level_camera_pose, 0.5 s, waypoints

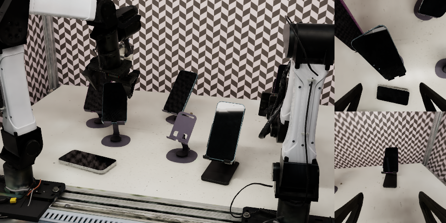R 328 424 1113, 23 9 97, 97 7 -24, 98. L -148 402 1146, 2 94 34, 92 11 -37, 97. Camera 562, 0 38 93, 100 0 0
R582606528523509597597507476098 L463600536502594534592511463097

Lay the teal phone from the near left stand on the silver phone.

L463597547497588547600501505098
